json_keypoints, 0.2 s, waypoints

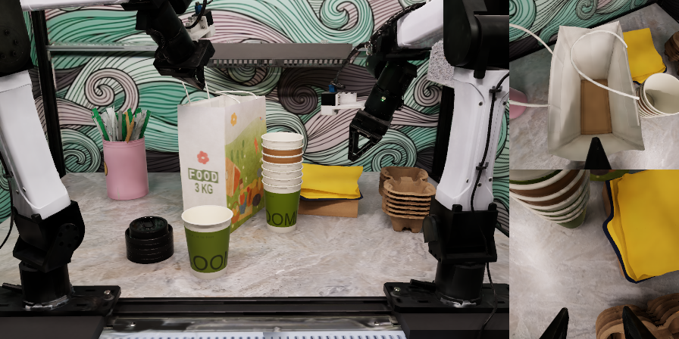R 308 -216 175, 18 35 -92, 92 -39 3, 51. L 318 101 313, 64 -32 -70, -45 -89 0, 0. Camera -586 6 403, 96 -1 -28, -1 -100 0
{"right": {"points": [286.4, -257.9, 285.6, 275.2, -202.1, 174.3, 340.1, -229.8, 176.2]}, "left": {"points": [241.3, 139.3, 397.7, 313.1, 91.8, 313.5, 322.2, 109.7, 313.5]}}

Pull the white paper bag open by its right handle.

{"right": {"points": [300.4, -283.9, 286.4, 282.8, -227.7, 176.4, 347.7, -249.6, 176.1]}, "left": {"points": [240.5, 139.7, 403.5, 314.1, 92.7, 320.6, 322.9, 110.6, 320.6]}}
